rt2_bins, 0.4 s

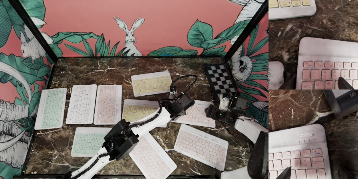R 349 -379 22, 49 7 -87, -29 -93 -24, 66. L 382 -178 22, 49 -24 -84, -8 -97 24, 66. Camera 38 31 865, 48 2 -88, 0 -100 -2

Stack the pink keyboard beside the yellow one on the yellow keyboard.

0 132 137 134 139 122 135 71 127 112 143 112 123 123 71
